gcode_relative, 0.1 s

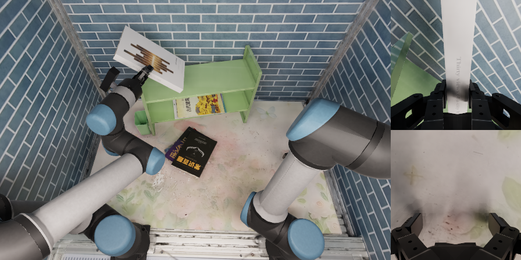R 299 -382 16, 4 -17 -98, -98 -19 0, 85. L 506 226 443, 94 -28 -21, 0 -61 80, 24. Camera -113 29 1000, 55 3 -83, 2 -100 -2

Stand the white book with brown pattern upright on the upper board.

T1 G91 G1 X0.0 Y0.0 Z0.0 A0.0 B0.0 C0.0 S84.9
T2 G91 G1 X3.4 Y1.9 Z3.0 A0.5 B0.0 C1.0 S0.0
